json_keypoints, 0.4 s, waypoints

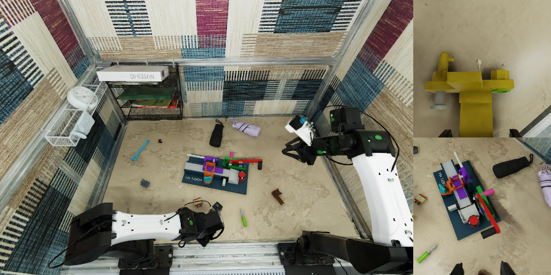R 271 -213 326, 44 59 -68, 79 -61 -2, 32. L 86 81 37, 22 -21 -95, -69 -72 0, 46. Camera -109 69 863, 63 0 -78, -2 -100 -1
{"right": {"points": [218.7, -283.8, 408.2, 250.7, -197.4, 327.1, 291.7, -229.2, 325.9]}, "left": {"points": [60.2, 105.5, 151.5, 63.3, 56.7, 37.0, 108.9, 104.4, 37.0]}}

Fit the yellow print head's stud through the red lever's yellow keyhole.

{"right": {"points": [218.9, -283.6, 408.1, 250.7, -197.0, 327.0, 292.0, -229.0, 325.8]}, "left": {"points": [65.2, 101.8, 139.9, 71.4, 51.6, 26.4, 115.7, 98.8, 26.3]}}
